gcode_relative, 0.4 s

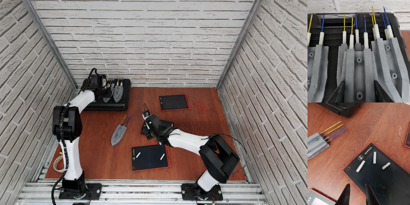R 319 -33 110, 61 35 -71, 52 -86 3, 22. L 587 261 121, 68 -8 -73, -7 -100 5, 42. Camera -134 -58 910, 63 0 -78, 0 -100 1

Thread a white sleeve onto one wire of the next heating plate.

T1 G91 G1 X14.6 Y6.3 Z-20.2 A0.4 B-0.5 C-9.0 S22.0
T2 G91 G1 X-0.1 Y-1.8 Z-7.7 A0.0 B-0.3 C-0.4 S0.0
